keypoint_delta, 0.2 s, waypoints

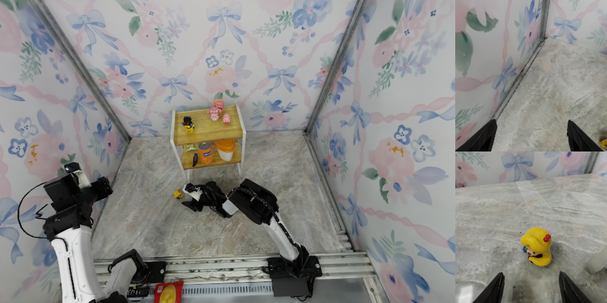R -231 859 398, -92 31 23, 25 2 97, 56. L -513 611 338, -36 57 74, 90 0 44, 77. Camera 892, -3 78 62, 100 3 0

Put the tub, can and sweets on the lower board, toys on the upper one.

R496489505497492498500489507 L500499501496501497504501500
